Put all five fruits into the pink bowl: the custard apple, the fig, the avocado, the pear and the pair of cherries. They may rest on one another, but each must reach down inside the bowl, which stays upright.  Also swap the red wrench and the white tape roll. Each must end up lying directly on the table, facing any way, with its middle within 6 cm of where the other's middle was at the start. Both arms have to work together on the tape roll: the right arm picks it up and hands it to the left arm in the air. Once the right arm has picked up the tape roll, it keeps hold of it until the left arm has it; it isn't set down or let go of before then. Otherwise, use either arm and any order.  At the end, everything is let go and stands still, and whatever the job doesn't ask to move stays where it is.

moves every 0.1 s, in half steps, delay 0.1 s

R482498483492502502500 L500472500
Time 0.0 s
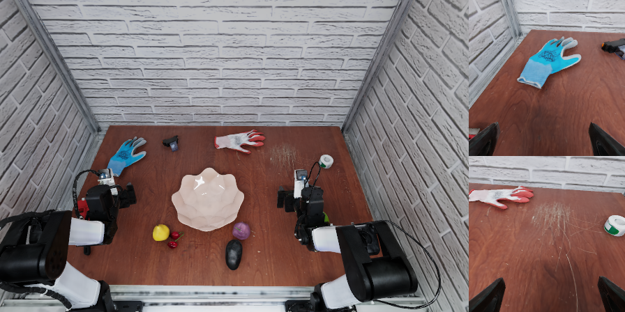C551 R556697376494542591599494509090 L395700374474543587596506526090

R467494464484504501500 L500446500
R451488446478506502500 L507426497498508502500
R450486440474510501500 L515418495497514505500
R457496437467516500500 L526454485485528509500
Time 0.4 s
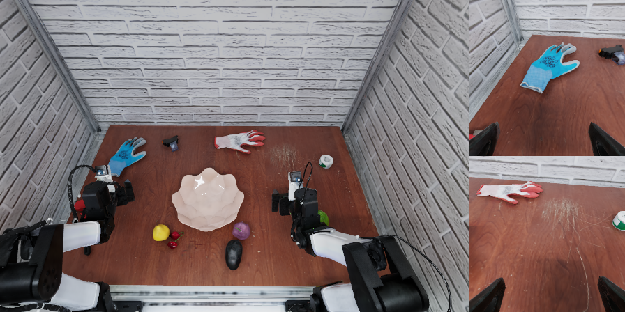C551 R548695370492547588599495512090 L396692373475541587597506525090

R463502436463518499500 L532490476476538511500
R466506431463520499500 L539514470470546514500
R470504428463522497500 L545514469470550514500
R470502428463522497495 L550504472474552515500
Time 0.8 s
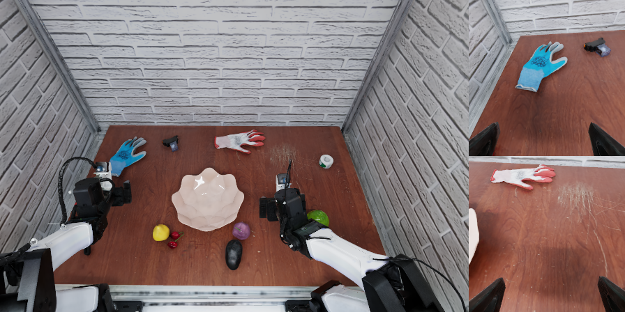C551 R538693361492560580599498511090 L399689370486549586599512509090

R470496428465522497495 L550498472476554515500
R472494428467522498500 L550496472476554515500
R472498428467522496500 L549498468476554515500
R472506426466522494500 L551498468478556514495
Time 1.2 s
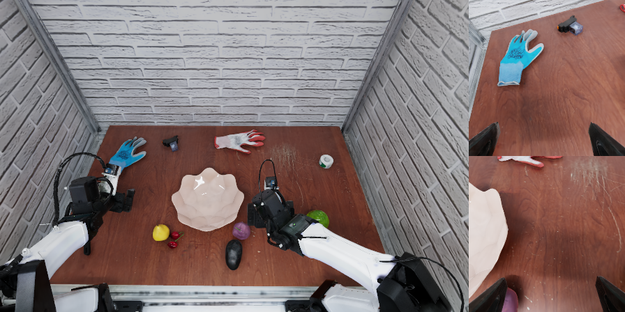C551 R528691351494572569600501508086 L405690366502559581597518484090

R472508428466522492500 L550500464478556514495
R472512428468522494500 L550500462478556514500
R472512430468522494500 L550498462478554512500
R470514428469520496500 L550498462478554512500
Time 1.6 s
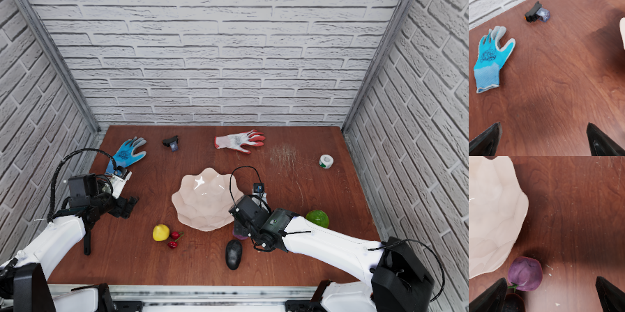C551 R519692340498583556600501503086 L411691362517569571589521459086

R466514429469518496500 L551500460476554513500
R461514426469516498495 L553506457474556511500
R459514426467516498495 L554510455474556511500
R463520432467516496500 L552510453474556511500
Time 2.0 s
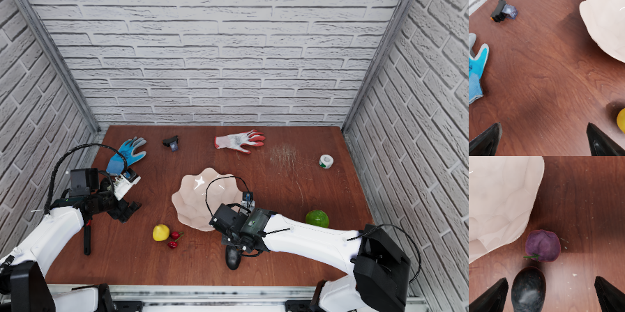C551 R511694330501590544600500498083 L417691358526577558575522437086

R466526439467516496500 L552508453474556511500
R482534459477512496500 L552504453473556509495
R497538474485508495500 L550504452473554509495
R505526485493506495500 L549504450471554510500
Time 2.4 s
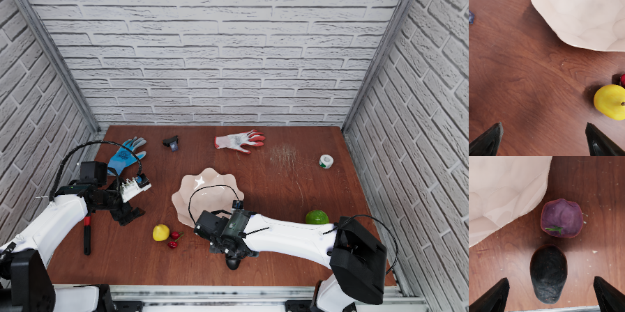C551 R504698323502595532600501492082 L423692353533585541555518418082

R508518490497504494500 L549504448471554510500
R511514492497502494500 L545506449471552510500
R511510492497500494500 L539508448472550512500
R513510491497500493500 L524506457477536508500
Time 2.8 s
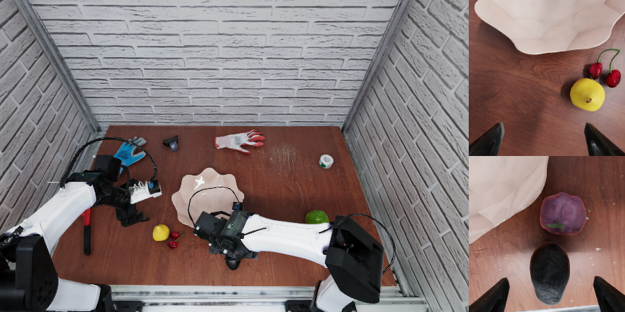C551 R503700323502595530600501491082 L431693349536591522532510406081

R513510491498500492500 L519510462479530508500
R513508491498500492500 L516510466483526507500
R509506494 L519512470483526507500
R508502498 L514506475487520505500
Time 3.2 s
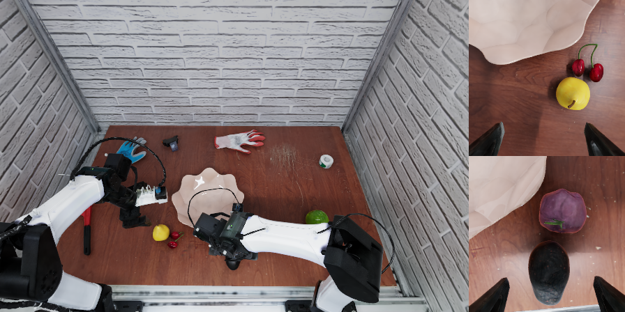C551 R504701322502596529600500491082 L434695346535593510517505402081

R506500499 L508506480491512504500
R506500499 L509506484492506502500
R504500501 L511510484492506502500
L511516484492504502500
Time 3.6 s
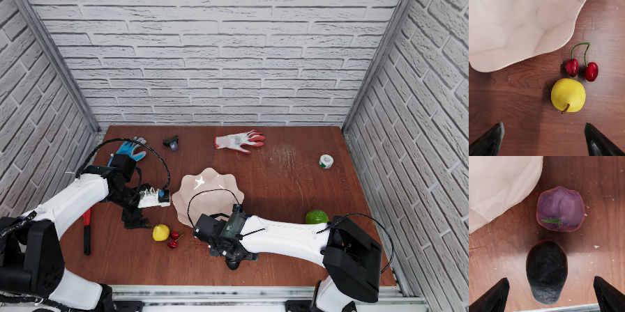C551 R504701321504596529600499491082 L436696345534594507512503401081

L509518484492502502500
L507516482492502502500
L505512483492500500500
L503510483492500500500
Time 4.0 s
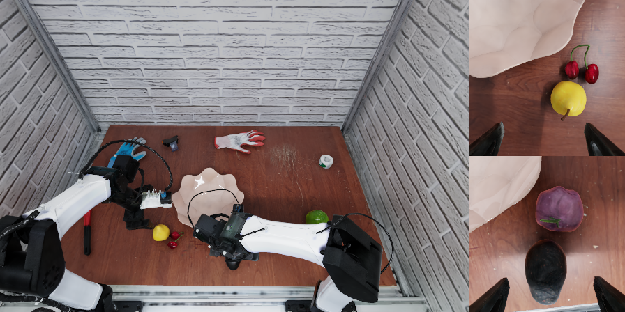C551 R504701321504596529600499491082 L437697345534594507510504401081

L503508483490500500500
L503508481490500500500
L503506485492500500500
L503504485494500499500
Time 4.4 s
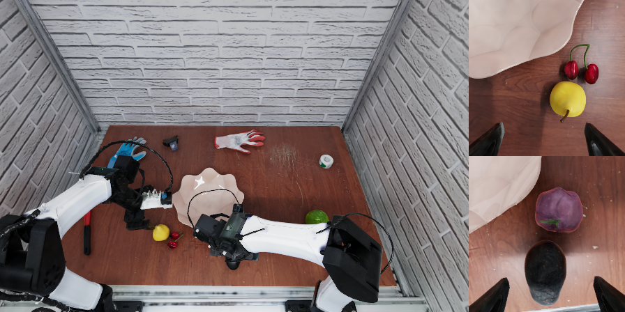C551 R504701322504596529600498491082 L437698344534594506510503401081

L502502487494500499500
L502502489
L501500494
hold
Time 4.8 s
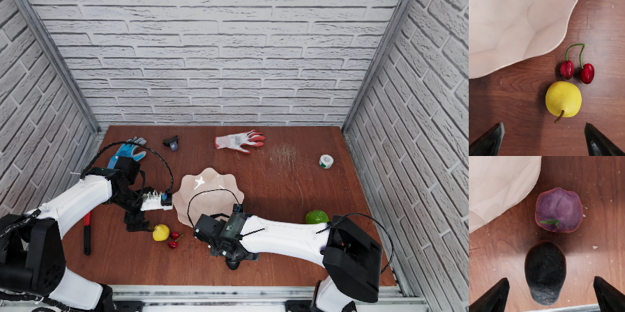C551 R504701322504595529600498491082 L437699343533594504510501401081

hold
hold
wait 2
R493506483500504502500 L502504479
R487514466500506502500 L502510457
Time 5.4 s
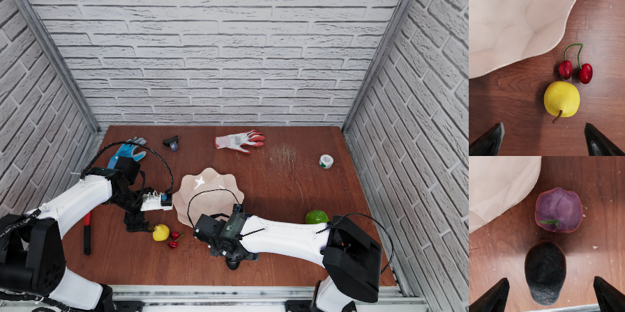C551 R504701322504595529600498490082 L437699342533594503510499401081

R485532466500508502500 L511532459
R489548474500510500500 L519542482508500498500
R495554495500510502500 L526550509512498498500
R495552507501508504500 L527554523514498497500
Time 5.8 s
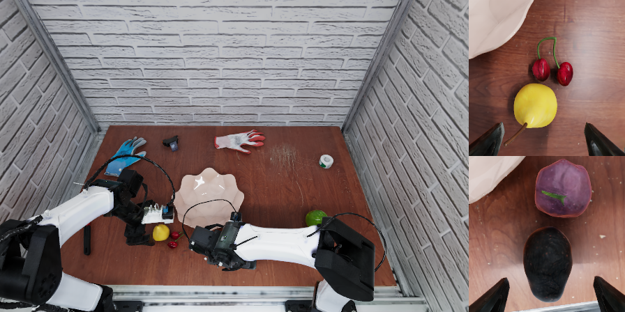C551 R503706317507596529599496489082 L438706333533594498509494401081

R492540514503504507500 L524546530514496497500
R489530516503504507500 L520538531512496498500
R489516514503502507500 L514518530514496499500
R492508512501502506500 L509506527512498500500
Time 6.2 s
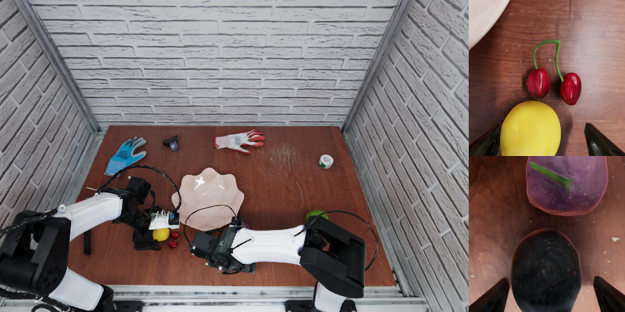C551 R503713317507596529599497487082 L441714334534594499510495401081

R495504507 L504500522510498500500
R499502504 L499498518508498500500
R499502504 L499498515506500501500
R501502504 L499498515506500501500
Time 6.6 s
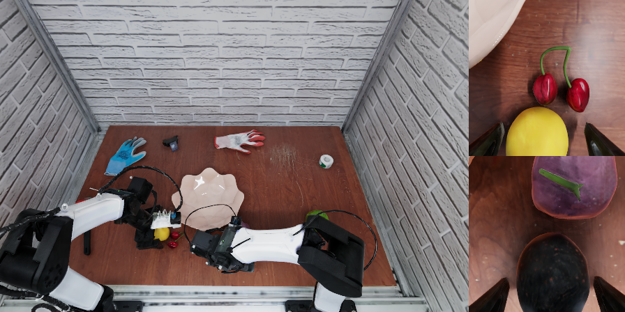C551 R502713318505596529599498487082 L442714335534594501510497401081

R500502502500500502460 L498498513506500501460
R500502500500500500460 L498500511504500501460
R500500500500498500469 L497500507502500502471
R498500500500500500481 L496500503502500502482
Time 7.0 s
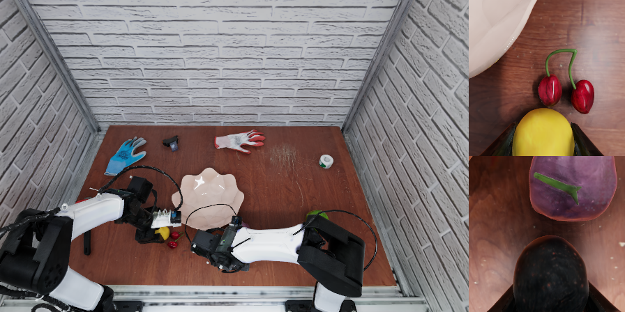C551 R503714318505595529599499486051 L443714336535594503510499401052

R498500500500500500482 L496500503500500502482
R498500500500500500482 L498500502500500502483
hold
hold
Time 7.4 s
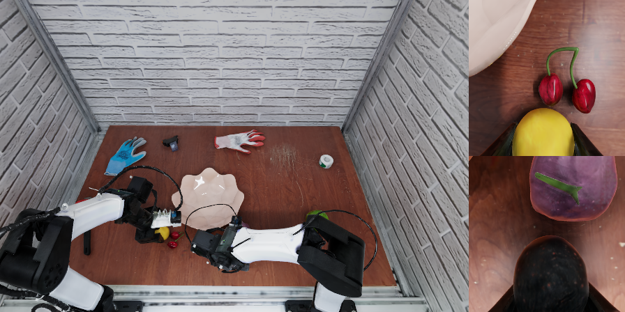C551 R503714318505595529599499487051 L442714336534594503510499401051

hold
R498476500 L500476502
R498454500 L500454502
R498416500 L500416502
R498384500 L500386498
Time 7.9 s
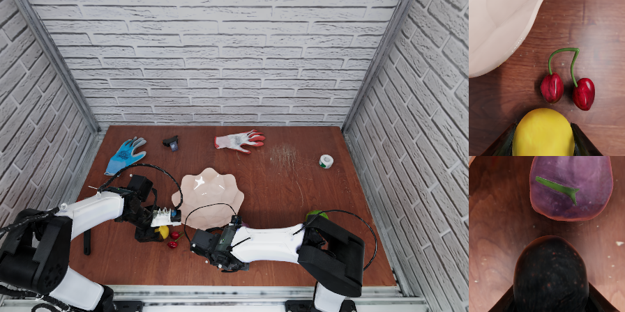C551 R503712318506596529599497487051 L442712337533594503510499401051

R502378500 L500386492
R509392496 L499402482
R519434492 L495446472492500500490
R523464492497500494490 L496474470490500500490
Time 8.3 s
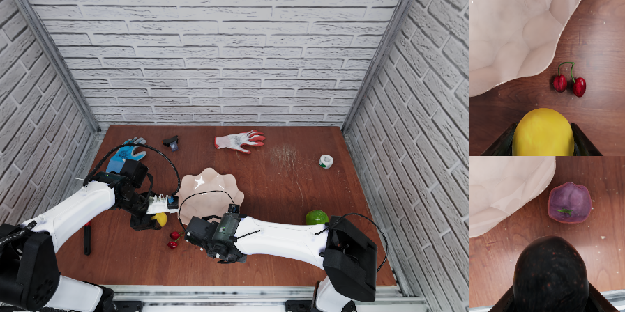C551 R500696319503595530599501486051 L443696340534594507510504401051

R519480492 L497486476494500499490
R511480496 L499486484
R506480497 L500486490
R504480497 L503486493
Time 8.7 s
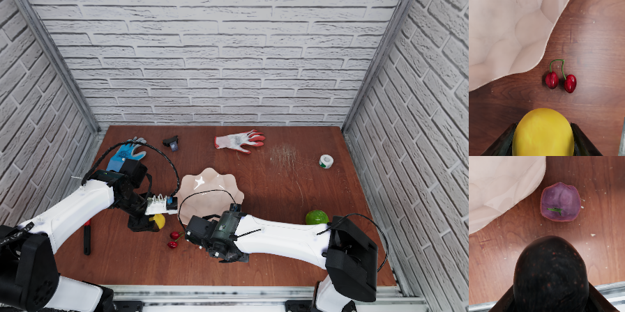C551 R502695318506596529599498487051 L442695338533594503510500401051

R502482498 L503488495
R500488500 L502492498
R498494500 L502496500
R496498501 L504496499
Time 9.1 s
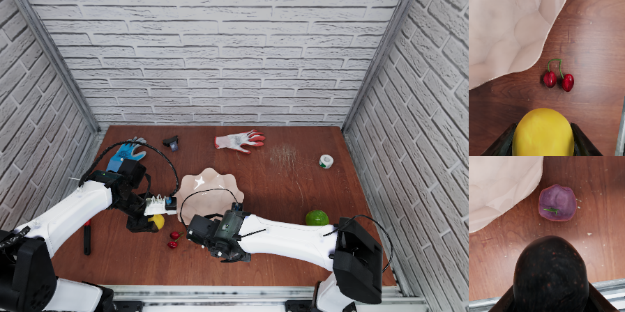C551 R503693318505596529599499486051 L442694337533594503510500401051

L504496501
L504496501
L502498502
hold
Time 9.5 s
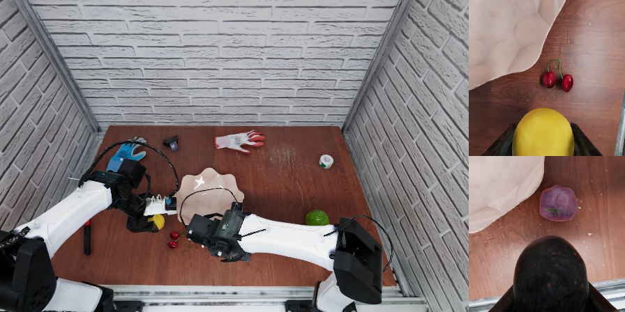C551 R502693318505596529599499486051 L442693337534594503510500401051

hold
hold
R492498524500490500490
R487494547500482500490
R479490569500476500490
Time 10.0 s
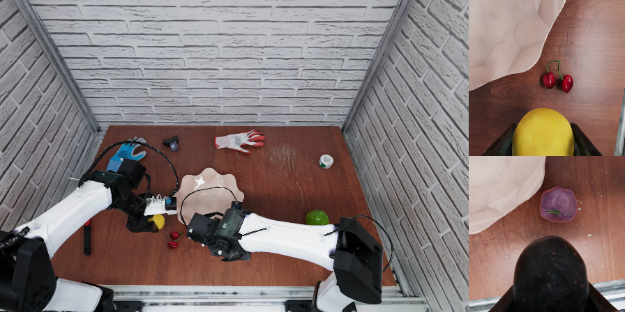C551 R503692320505596529599499488051 L442693337534594503510500401051

R470494577500470500490
R466502576500462498490
R466506576499456496490
R466510576500454498490
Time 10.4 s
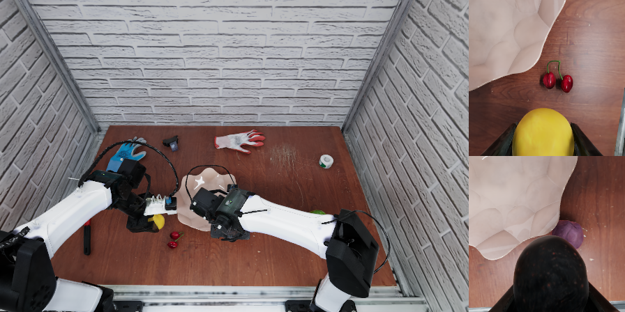C551 R500689332501596530600499499051 L442693337534594503510500401051

R462516579500454498490
R462524579500454500490
R458530579498454500490
R458534579498456502490
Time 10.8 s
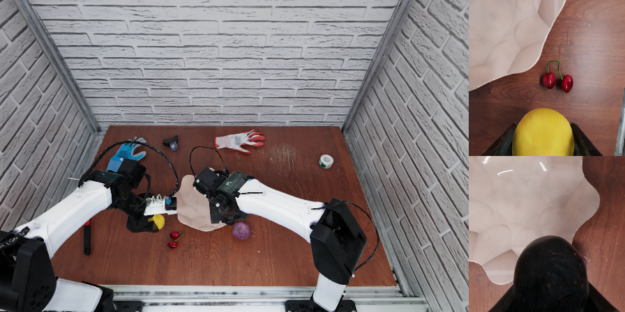C551 R497690345497596529598498517051 L442693337534594503510500401051

R456532580500458502490
R456534580501458504490
R456534580501458504490
R458536579501456504490
